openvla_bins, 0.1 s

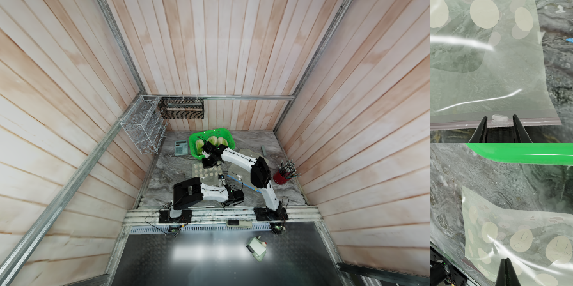R -72 175 872, -46 57 68, 83 1 56, 0. L 32 321 856, -19 1 98, 98 -5 19, 24. Camera 886, 0 -63 -77

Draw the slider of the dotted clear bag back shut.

128 128 128 128 128 128 0 128 128 128 128 128 128 50
